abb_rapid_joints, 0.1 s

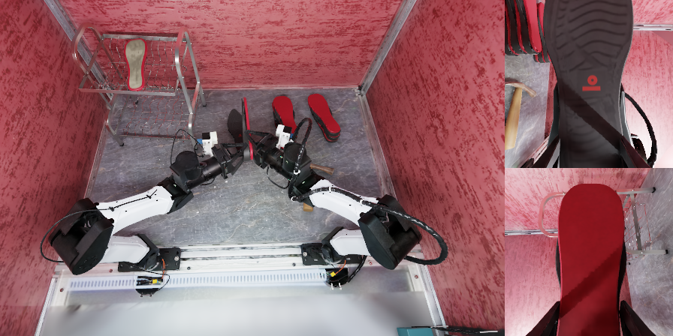R joints 37 75 33 39 -9 91, 317 -37 250, 70 72 -4, -4 -2 -100, 56. L joints -44 77 34 42 17 -90, 271 -17 252, 50 -86 -2, 2 -1 100, 49. Camera -148 -24 955, 46 -2 -89, -4 -100 1
T_ROB_R: MoveAbsJ [36.9,74.7,33.2,39.1,-9.2,91.5], vmax, fine, tool0;
T_ROB_R: g_MoveTo 56.4;
T_ROB_L: MoveAbsJ [-44.1,77.0,34.4,41.7,16.6,-90.4], vmax, fine, tool0;
T_ROB_L: g_MoveTo 49.3;

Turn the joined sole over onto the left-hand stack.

T_ROB_R: MoveAbsJ [36.9,74.7,33.3,38.8,-9.2,91.5], vmax, fine, tool0;
T_ROB_R: g_MoveTo 28.3;
T_ROB_L: MoveAbsJ [-44.1,77.0,34.4,41.7,16.5,-90.5], vmax, fine, tool0;
T_ROB_L: g_MoveTo 34.3;
